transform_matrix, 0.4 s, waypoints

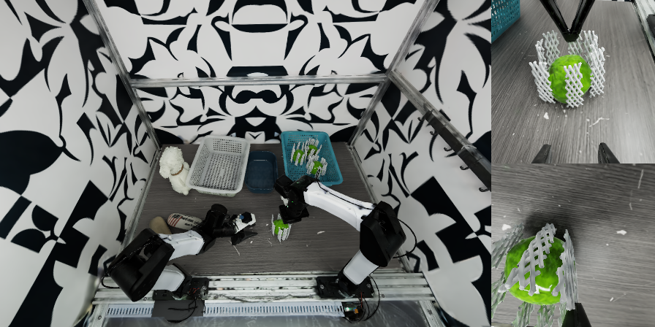R 226 -122 92, -3 -1 -100, 19 -98 0, 2. L 194 32 85, 16 -90 -41, -98 -18 1, 33. Camera -127 63 907, 63 0 -78, -1 -100 0
right matrix: 0.982 0.189 -0.030 0.226 0.189 -0.982 -0.006 -0.122 -0.031 0.000 -1.000 0.092; gripper: 0.002
left matrix: 0.083 -0.984 0.160 0.194 -0.401 -0.180 -0.898 0.032 0.912 0.010 -0.410 0.085; gripper: 0.033

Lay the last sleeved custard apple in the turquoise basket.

right matrix: 0.966 0.184 0.184 0.330 0.173 -0.982 0.074 -0.173 0.194 -0.039 -0.980 0.229; gripper: 0.000
left matrix: 0.084 -0.983 0.162 0.194 -0.402 -0.182 -0.897 0.032 0.912 0.010 -0.410 0.085; gripper: 0.034
